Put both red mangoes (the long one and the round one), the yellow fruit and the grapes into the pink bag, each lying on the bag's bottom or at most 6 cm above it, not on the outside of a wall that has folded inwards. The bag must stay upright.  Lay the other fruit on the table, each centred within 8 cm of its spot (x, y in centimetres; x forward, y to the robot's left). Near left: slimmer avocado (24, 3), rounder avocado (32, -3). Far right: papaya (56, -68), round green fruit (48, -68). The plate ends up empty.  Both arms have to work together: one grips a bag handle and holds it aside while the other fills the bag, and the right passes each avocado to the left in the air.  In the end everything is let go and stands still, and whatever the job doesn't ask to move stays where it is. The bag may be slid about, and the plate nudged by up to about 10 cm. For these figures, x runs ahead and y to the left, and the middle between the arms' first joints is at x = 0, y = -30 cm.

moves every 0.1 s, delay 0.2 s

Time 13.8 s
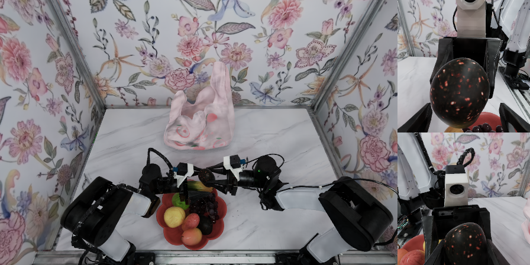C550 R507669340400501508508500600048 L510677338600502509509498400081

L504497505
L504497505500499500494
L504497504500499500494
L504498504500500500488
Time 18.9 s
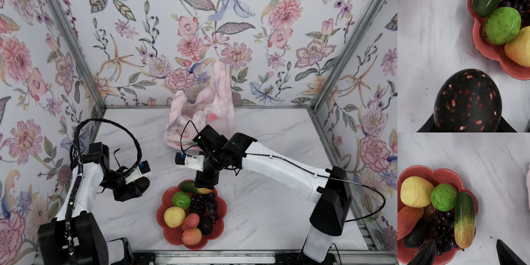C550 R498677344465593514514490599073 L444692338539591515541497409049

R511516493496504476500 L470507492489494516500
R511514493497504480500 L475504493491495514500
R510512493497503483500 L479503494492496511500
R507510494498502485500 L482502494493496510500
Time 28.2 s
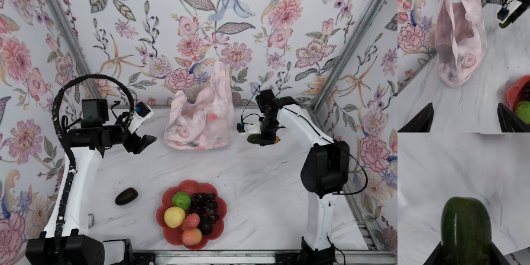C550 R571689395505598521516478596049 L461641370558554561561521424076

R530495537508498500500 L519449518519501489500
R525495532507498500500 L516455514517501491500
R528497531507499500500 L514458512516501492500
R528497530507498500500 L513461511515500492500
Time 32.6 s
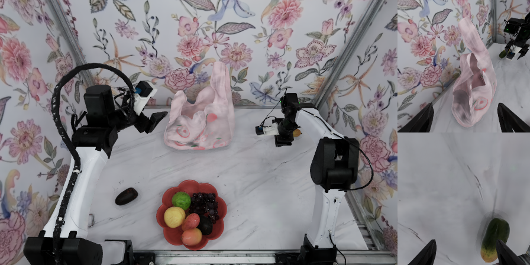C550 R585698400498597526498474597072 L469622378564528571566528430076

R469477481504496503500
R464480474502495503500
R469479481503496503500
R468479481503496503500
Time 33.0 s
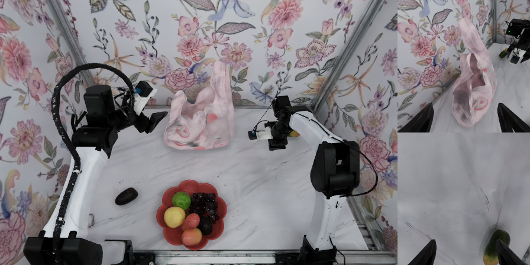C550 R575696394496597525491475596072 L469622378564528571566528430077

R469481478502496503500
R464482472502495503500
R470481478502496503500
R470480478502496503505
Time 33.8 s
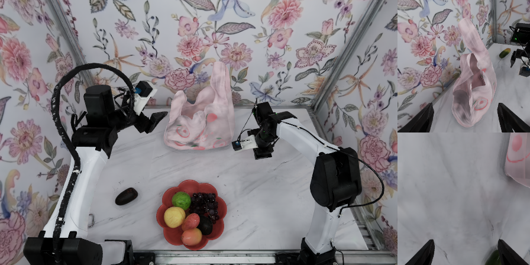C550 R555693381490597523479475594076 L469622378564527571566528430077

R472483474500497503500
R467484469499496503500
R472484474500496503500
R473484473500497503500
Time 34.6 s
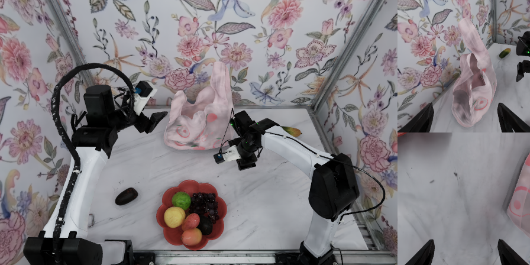C550 R536691367486597519466477591076 L469622378564527571566528430077

R472481475500497504505
R466479470500496504500
R471479476501496504500
R471479477501497505500
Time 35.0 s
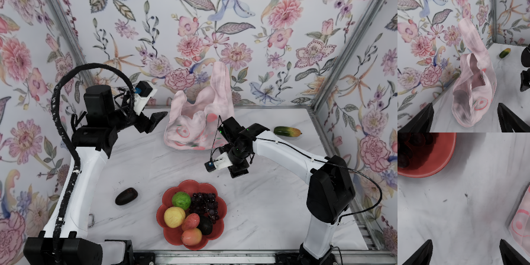C550 R527691359485598516460479589080 L469622378564527571566528430077

R471480477500497505500
R465480473499496505500
R470481477499497504500
R470486477498497503500
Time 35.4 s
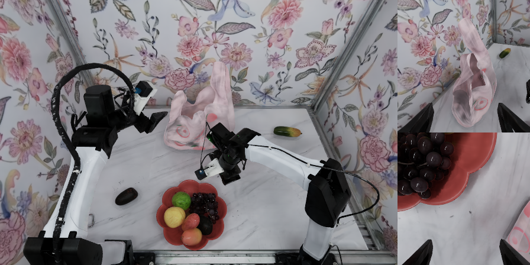C550 R517688352482597515455478587080 L469622378564527571566528430077

R471491476497497502500
R465492471497495502500
R472492476498496502500
R474490478498497502505
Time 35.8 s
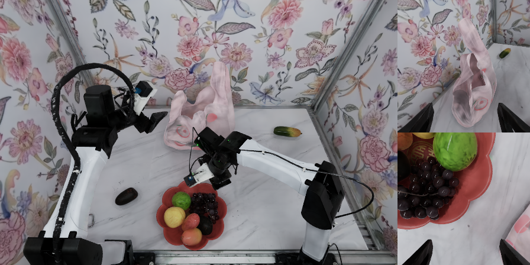C550 R507686345479597513450478584080 L469622378564527571566528430077

R478490481498498502505
R477491481498498502500
R481492483498498502500
R485493485497499501500
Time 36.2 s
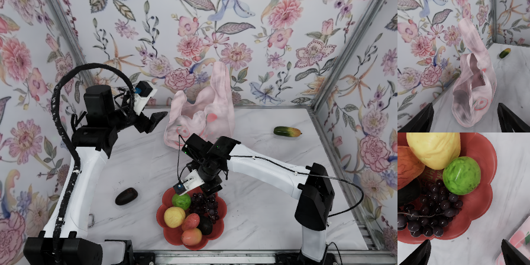C550 R499685340477597511446478581085 L469622378564527571566528430077

R487492488
R488492489498499501500
R489493488
R490493488
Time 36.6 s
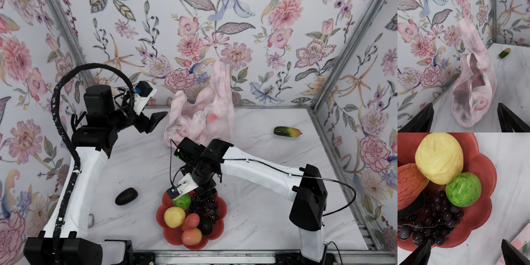C550 R495685337477597510444479580085 L469622378564527571566528430077

R490493489498499502500
R490493490
R491493491
R493493493
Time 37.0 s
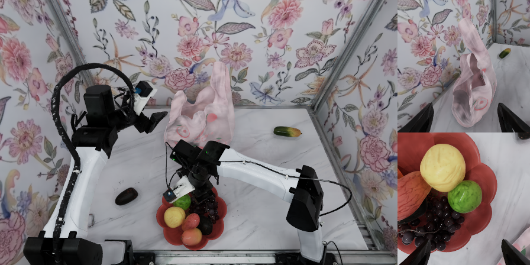C550 R493685335477597508443480580085 L469622378564527571566528430077

R495493494
R496493495
R496493495
R496493495
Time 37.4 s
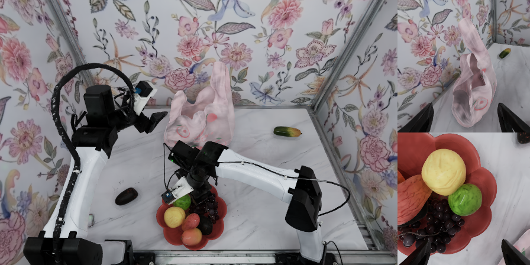C550 R492684334477597508443480579085 L469622378564527571566528430077

R497495496
R498497497
R500498498
hold
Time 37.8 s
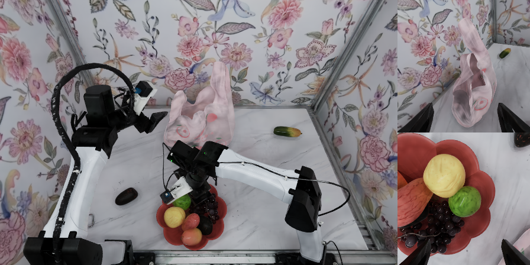C550 R491683333476597507443480580085 L469622378564527571566528430077

hold
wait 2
R498508501499499500500 L505502506
R495516501498499501500 L510504512
R492530502496499501500 L517508521
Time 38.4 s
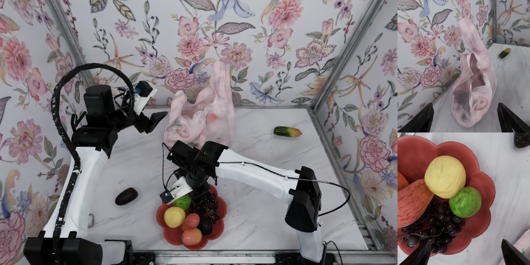C550 R491683333476597507444480580085 L470622378564528571566528430077

R489544503495499501500 L521511530
R489541504495499501500 L517511529
R489538505497499502500 L515509529
R488530506498499504500 L513505526501497499500
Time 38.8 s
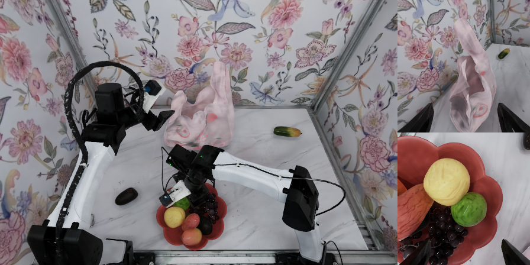C550 R489693331477597502443485581085 L477626383566529569563528428077

R490525506499500504500 L512502523502497499500
R491525506 L510503520
R493524505 L507504518
R494522505 L506503516
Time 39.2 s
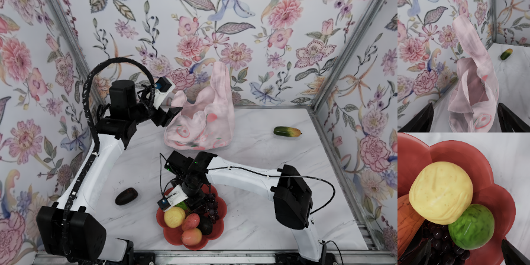C550 R486700331474597500442485580085 L481627389565528570564529429077

R496519505 L505503514
R497517505 L503502511
R498516505 L501502509
R499516504 L500502507
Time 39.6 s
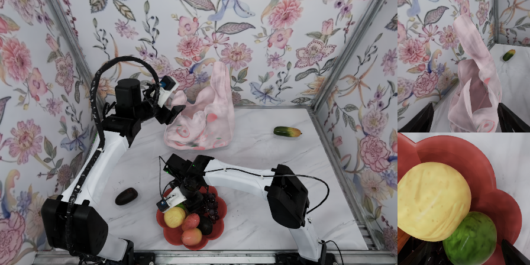C550 R485704332473596500443484580085 L483628391565528571564530430077

R499517503 L500502507
R500516503 L500503507
R500513502 L500503506
R501511502 L500503505
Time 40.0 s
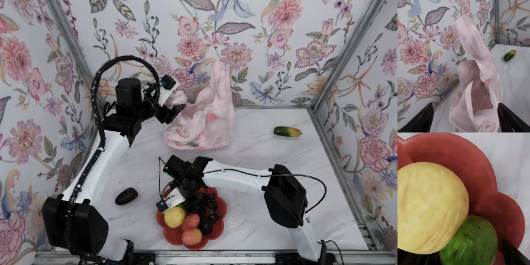C550 R484706333473596500443484581085 L483627392564527571565530430077

R501509502499500499460 L500503503499500499460
R502509502499500499460 L500501502499500500460
R502509501499500499460 L500500501500500500460
R502508502500500499460 L500500500500500500462
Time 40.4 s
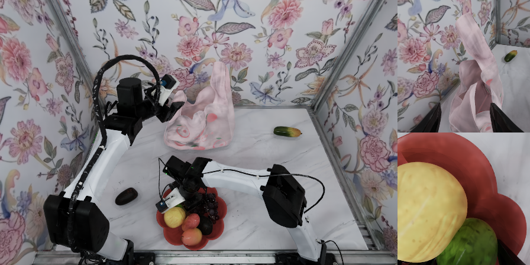C550 R484707333473596500443484581069 L483628393564528572565529430037

R502507501500500499460 L499501499500500500472
R502506501500500499460 L499501499500500500481
R502506501 L499501499500500500482
R502505500 L500501499500500500482
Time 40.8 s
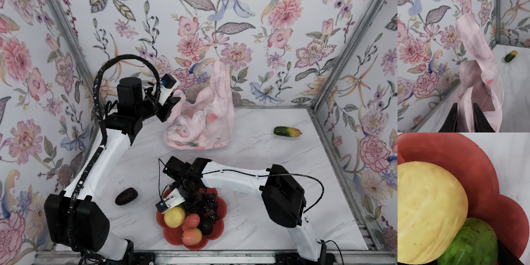C550 R483708333473596500443484581069 L483628393564528572566529430018

R502505500
R502505500
R502505500
R502505500
R502505500
R502505500
R502505500
R501505500
R501505500
R502505500
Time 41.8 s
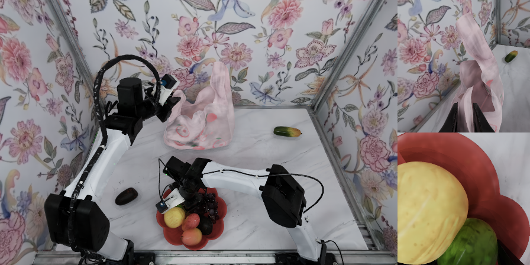C550 R483708333473596500443484581069 L483628393564527572566529430018

R502505500
R503493500 L501494495499499497490
R505482500 L502487491499497494490
R507467500 L503487485499495490490
R508453500 L505488481500494487490
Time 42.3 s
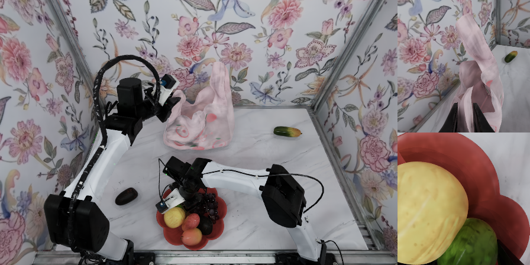C550 R483708333473596500443484581069 L483628393564527572567527431018

R508444501 L505490482501494486490
R511438501 L504489484502493484490
R513433501 L503488485503492483490
R515431500 L503488485503491483490
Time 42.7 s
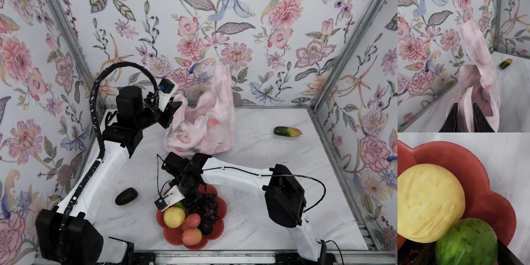C550 R484700333475597499443486581069 L485627385564521574572518433018

R526436505501501501490 L503486483504491483490
R537444510501502500490 L503486483505490483490
R543452513501503499490 L502487484505490483490
R545462516501503500490 L502488484505491483490
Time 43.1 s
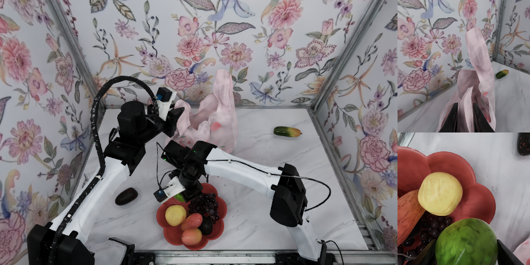C550 R488687335476597498444488582069 L487627378560511579579507439018

R543470518502503501490 L505491482504493483490
R544477520503503501490 L509495478503495484490
R533480516503502502490 L508496483502497487490
R531482515503501502490 L501493487503494487490
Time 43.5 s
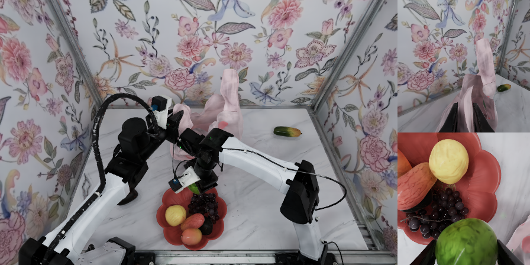C550 R502683341480598497449492585069 L488626371555499584584497445018

R533482515504501502490 L494493489504492486490
R538482517504502502490 L494495486504492485490
R531479515504502502490 L495493488504494488490
R530479516504502502490 L487492493505495488490
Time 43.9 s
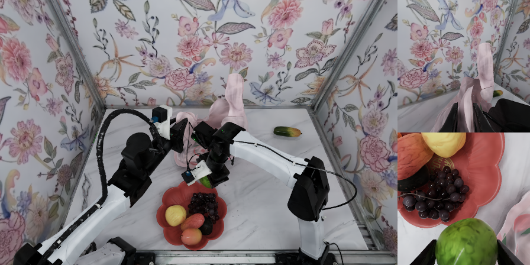C550 R512685346483598497452494588069 L490627365551492585585488448018

R532481515504501501490 L479493496505496488490
R539483516503501500490 L475496495505497488490
R534482512503501501490 L480494497504498490490
R535482512503501500490 L482495496505500490490
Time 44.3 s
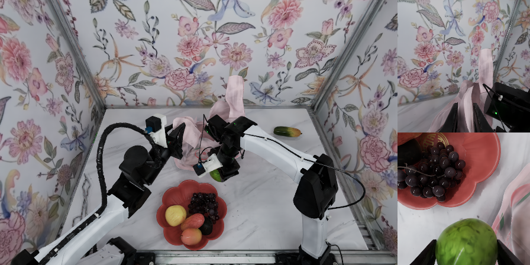C550 R522685353483599498457494590069 L485628362546484587585480451018

R536483511503501500490 L483498495505502491490
R540484513503501499490 L479502493505502490490
R534484509 L485498494504502492490
R535483509503501499490 L490497495504503493490
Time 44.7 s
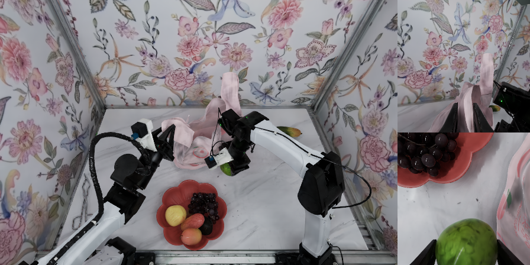C550 R532686360484599499461495592069 L478628361542477588584473452018

R537484509502501498490 L493499496503503494490
R542485512502502497490 L490502496503503494490
R536484509502501497490 L493500497503502496490
R536486510502501497490 L497498498502502497490
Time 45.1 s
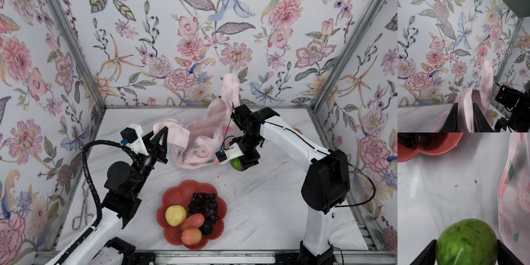C550 R542686365485599499465495594069 L473629359541472587581468451018

R537487511502501496490 L501498499
R541488515502502496490
R535489513502501496490
R535491514501501495490
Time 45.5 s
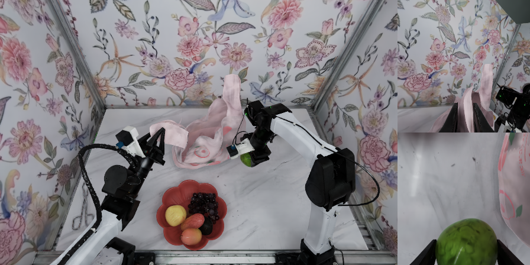C550 R553686370486599500469495595069 L472629359541469586580466450018

R536493513500501495490
R541493516500502495490
R535492511500501495490
R536492511500501494490
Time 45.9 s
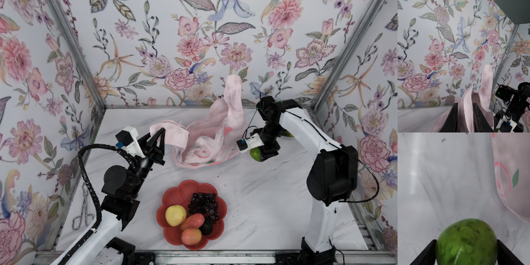C550 R563687376487599501474496596069 L473628358542468585579467449018

R536492512499501494490
R541492515499502494490
R536492510499501495490
R537492508499502495490
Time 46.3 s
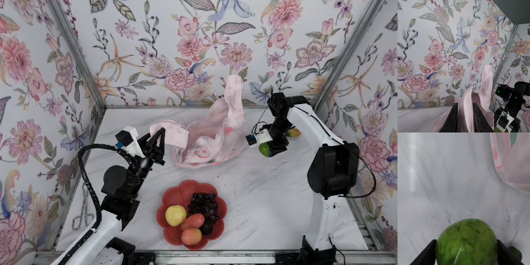C550 R573688383490599501478496597069 L473628358542468585579467449018

R537491508499501495490
R540492513499502494490
R534493508498501495490
R536494507499502494490
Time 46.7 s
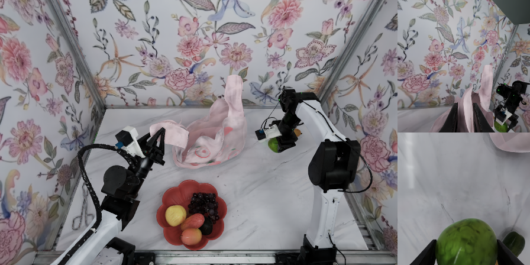C550 R584689389492600502482496598069 L473628358542468585579467449018

R536493507500501494490
R541491511502502494490
R533491507501502495490
R533498506500502495490
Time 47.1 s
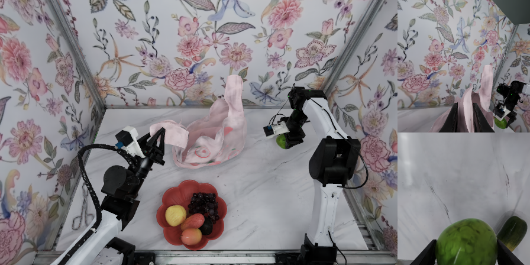C550 R594690394495600504486495599069 L473628358542468585579467449018

R532504507498501495490
R530506507498501495490
R524515504495501495490
R519521498493500496490
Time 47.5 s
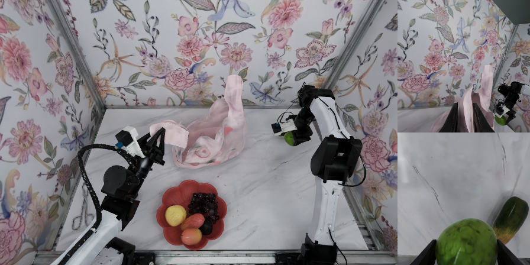C550 R604694400497600505490495599069 L473628358542468585579467449018

R512525496495499497490
R508527495496499497490
R507524496499499497490
R507518501502499496490
